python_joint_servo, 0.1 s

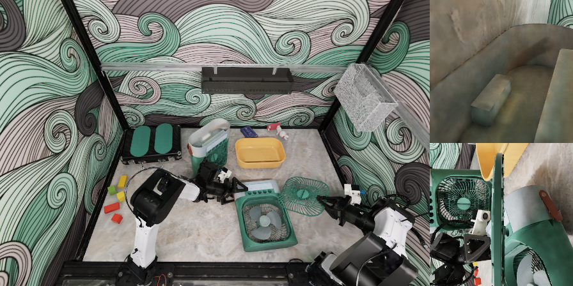R joints -51 69 45 -74 -66 -15, 214 -325 177, 67 63 -39, -21 -35 -91, 4. L joints -33 117 54 25 51 -62, 297 -51 52, -2 -92 -38, 4 -38 92, 88. Camera -120 62 884, 65 0 -76, 0 -100 1
right.servo_j([-0.882, 1.205, 0.777, -1.296, -1.153, -0.269])
right.gripper.move(0.004)
left.servo_j([-0.576, 2.045, 0.934, 0.444, 0.891, -1.078])
left.gripper.move(0.088)

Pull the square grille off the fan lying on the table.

right.servo_j([-0.947, 1.196, 0.716, -1.079, -1.145, -0.095])
right.gripper.move(0.000)
left.gripper.move(0.083)
